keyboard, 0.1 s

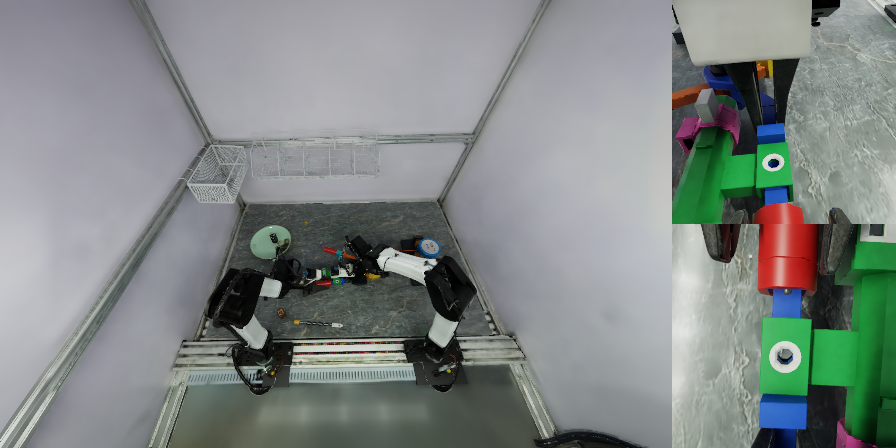R 36 834 362, -47 88 -3, -14 -4 99, 12. L -54 826 345, 96 28 7, 5 9 -99, 36. Camera 889, -1 78 62, 100 1 0

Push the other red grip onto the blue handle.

R> x12 L> x36
